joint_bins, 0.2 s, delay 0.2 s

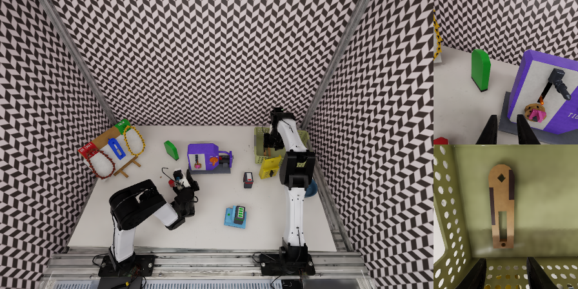R joints -2 140 135 -75 1 5, 510 -323 79, 14 -2 -99, -13 -99 0, 46. L joints -51 115 32 77 -60 -18, 352 104 103, 99 16 -7, 17 -96 22, 20. Camera -111 -40 878, 63 0 -78, -1 -100 0

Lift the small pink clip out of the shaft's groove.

128 128 128 128 128 128 124 128 130 130 128 131 131 56
